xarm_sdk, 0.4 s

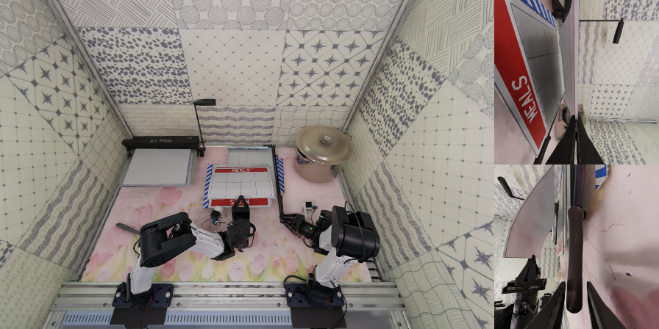R 274 -220 42, 55 79 -27, -1 -32 -95, 32. L 315 -38 137, 100 1 -5, 5 2 100, 3. Camera -121 -52 888, 64 -1 -77, 0 -100 1
right.set_servo_cartesian([273.8, -220.4, 42.5, -105.7, -9.7, -32.1])
right.set_gripper_position(292)
left.set_servo_cartesian([315.2, -38.5, 137.4, 92.9, 0.9, 90.4])
left.set_gripper_position(23)

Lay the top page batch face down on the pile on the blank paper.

right.set_servo_cartesian([273.7, -220.2, 42.7, -105.6, -9.7, -32.0])
right.set_gripper_position(285)
left.set_servo_cartesian([335.6, -21.2, 163.8, 92.9, -19.3, 89.6])
left.set_gripper_position(3)
